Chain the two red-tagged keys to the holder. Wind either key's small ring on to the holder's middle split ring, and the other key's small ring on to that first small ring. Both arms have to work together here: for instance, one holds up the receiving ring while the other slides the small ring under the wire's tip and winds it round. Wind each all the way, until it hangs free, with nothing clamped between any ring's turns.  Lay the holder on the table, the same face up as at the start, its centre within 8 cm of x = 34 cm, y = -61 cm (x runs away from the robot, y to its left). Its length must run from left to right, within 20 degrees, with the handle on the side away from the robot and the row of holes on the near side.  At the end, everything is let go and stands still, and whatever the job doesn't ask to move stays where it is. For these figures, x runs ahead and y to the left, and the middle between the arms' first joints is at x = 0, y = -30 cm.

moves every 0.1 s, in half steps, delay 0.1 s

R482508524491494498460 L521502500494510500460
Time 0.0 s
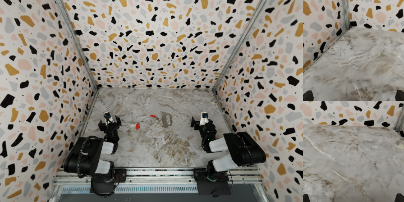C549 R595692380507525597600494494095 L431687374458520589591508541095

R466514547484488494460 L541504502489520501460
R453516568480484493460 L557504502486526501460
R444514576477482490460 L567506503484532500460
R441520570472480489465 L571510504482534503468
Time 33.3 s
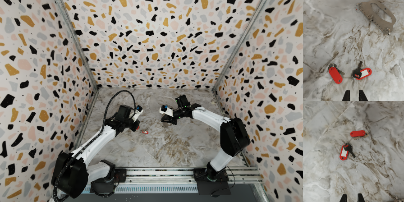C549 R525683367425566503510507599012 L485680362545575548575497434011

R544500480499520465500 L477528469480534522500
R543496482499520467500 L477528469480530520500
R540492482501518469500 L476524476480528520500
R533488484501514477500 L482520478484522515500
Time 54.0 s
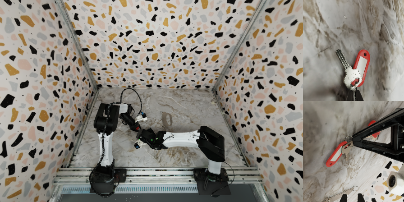C549 R501698354482571569446435553013 L489713360565567465522439424003

L499494504527524524500
L493494507533526526500
L489494512534526528500
L490494515536526526500
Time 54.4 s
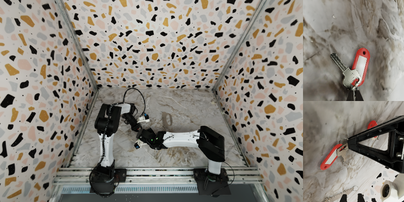C549 R501698354482571569446435553013 L491713359556574464519445418003

L491494516536526526500
L493494517538526526500
L491494519538526526500
L491496519538526526500
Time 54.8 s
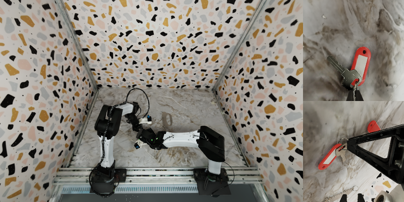C549 R501698354482571569446435553013 L491712358543584468513459410003

L488496516536524526500
L490496515536524526500
L488496513536524526500
L488496513536524526500
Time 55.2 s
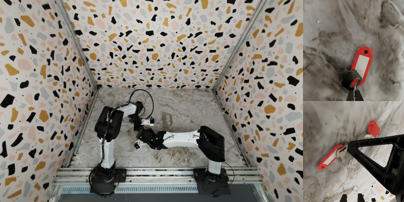C549 R501698354482571569446435553013 L492712358532591473506470405003

L487496515536524526500
L487496515536524526500
L487496515536524526500
L485496516530518521500
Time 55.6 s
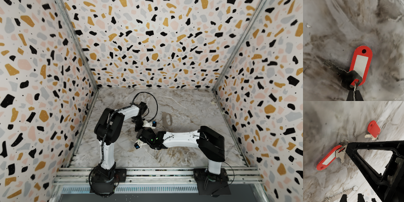C549 R501698354482571569446435553013 L492712358520596481496482402003

L485496516522510514500
L486496519518504510500
L487496518515502508500
L488496516513502506500
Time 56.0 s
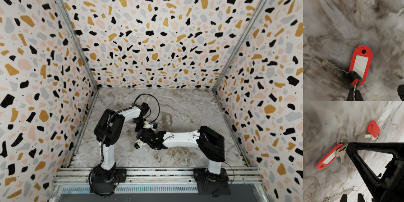C549 R501698354482571569446435553013 L492712358515598486492487401003

L490496515513502506500
L492498512512502505500
L495498509509500502500
L500498506
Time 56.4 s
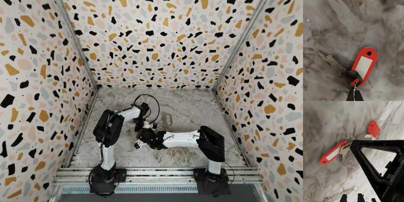C549 R501698354482571569446435553013 L490712359512599491492492401003

L503498503
L503498500
L503498500
L504498498
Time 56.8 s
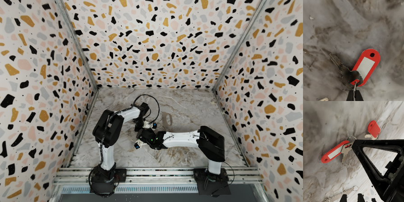C549 R501698354482571569446435553013 L490712360511599492491493401003

L504498498
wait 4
L501498499499500499514
L501498499499500499506
hold
hold
hold
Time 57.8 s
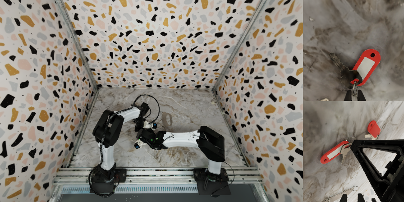C549 R501698354482571569446435553013 L490712360511599492491493401008

hold
hold
L500498500496498489500
L499498501494496476500
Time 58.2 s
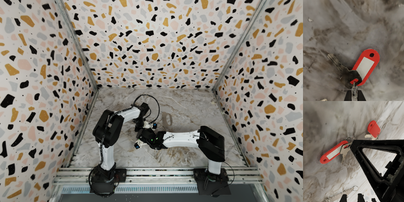C549 R501698354482571569446435553013 L490712359512599491491492401008

L499500501494494468500
L496504502493494462500
L500506500493496459500
L506504502495496458500
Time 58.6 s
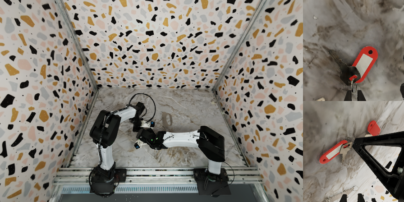C549 R501698354482571569446435553013 L489711359526596488495490401008

L509504502496496456500
L509502502496496456500
L509500502497496455500
L510498504496496454500
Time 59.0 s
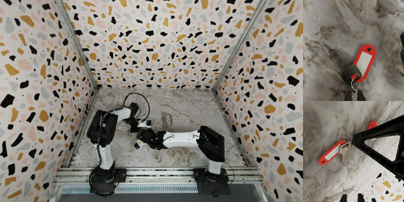C549 R501698354482571569446435553013 L488712359544589486497486401008

L510500504496498454500
L510502501496498454500
L510508498493498454500
L508514494490496454500
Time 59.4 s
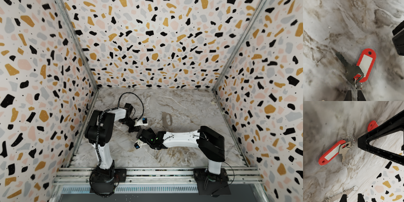C549 R501698354482571569446435553013 L488710360562578488498486401008

L508516494492498466500
L508512494496500478500
L510508495498502485500
L507510495496502489500
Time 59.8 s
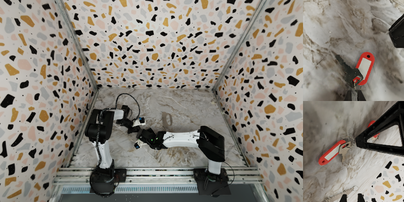C549 R501698354482571569446435553013 L489711360572569487498484401008

L502514494495502493500
L502516494495500493500
L500514494
L498508496
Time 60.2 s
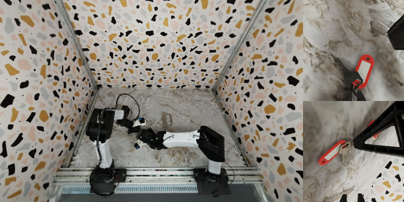C549 R501698354482571569446435553013 L489712360574566486496483402008

hold
hold
hold
hold
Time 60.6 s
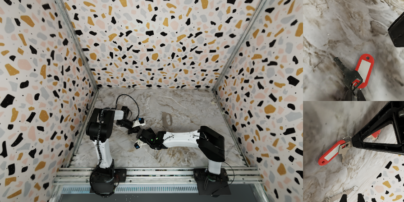C549 R501698354482571569446435553013 L489712360575565486496483402008

hold
L500502500488498505500
L501502499479496508500
L500500500471494512500
L500496503467494513500
L499496501464492516500
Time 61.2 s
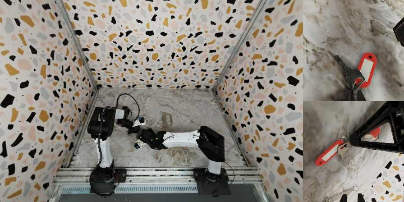C549 R501698354482571569446435553013 L489713360574565481499473404008

L497498497460492518500
L495498490459492520500
L495500488457494521500
L496500486459494522500
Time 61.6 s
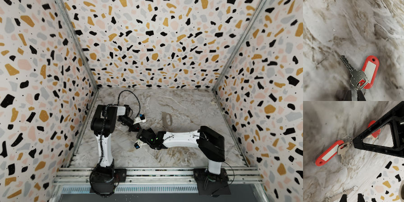C549 R501698354482571569446435553013 L489713361573563474503459409008

L495500485459496522500
L495500485458496524500
L495500485458496524500
L495500482467498519500
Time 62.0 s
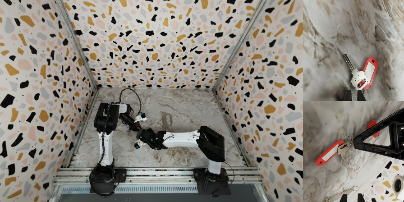C549 R501698354482571569446435553013 L490713362570562465510442419008

L493498481477502517500
L495498482485504514500
L495498488491504513500
L496500489492504512500
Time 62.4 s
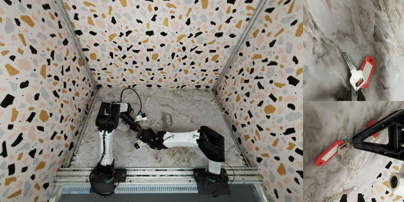C549 R501698354482571569446435553013 L489713361570560461512437423008

L496500489492504512500
L497500492495504509500
L497500495498502506500
L496502496
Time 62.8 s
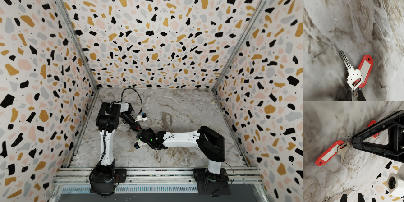C549 R501698354482571569446435553013 L489713360566562459513436425008

hold
hold
hold
hold
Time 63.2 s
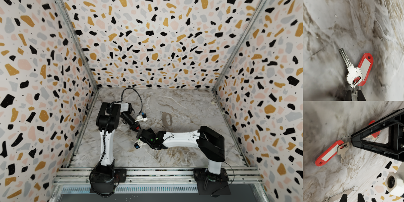C549 R501698354482571569446435553013 L489713360566563458514435425008

L503500500
L504500498
L506502500
L507504498
L507504498
L506504500
L504502498
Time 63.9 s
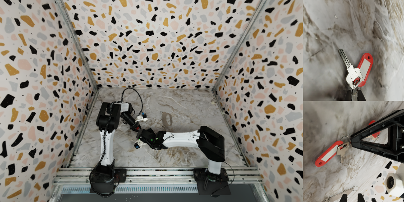C549 R501698354482571569446435553013 L489713360566563458514435425008

L503502500
hold
hold
hold
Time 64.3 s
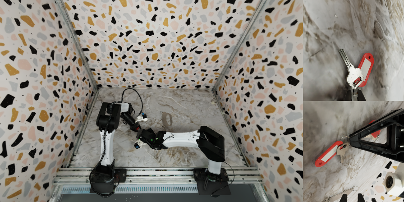C549 R501698354482571569446435553013 L489714359566563458514435425008

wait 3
L503498500
L503496497
L504496496
L504496496
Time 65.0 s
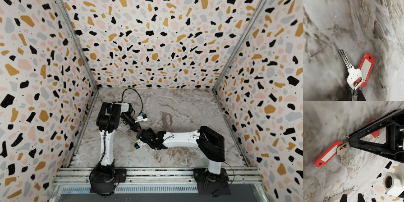C549 R501698354482571569446435553013 L490714359566562458514435425008

L504496496
L503496497
L500494497
L500494497
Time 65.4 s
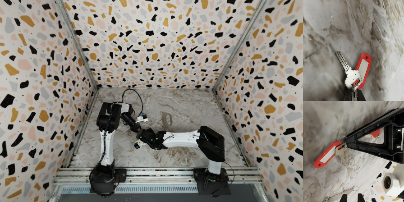C549 R501698354482571569446435553013 L490714358567561457514433427008

L499494499506502502500
L499494501504502504500
L497494503506502502500
L496494504506502502500
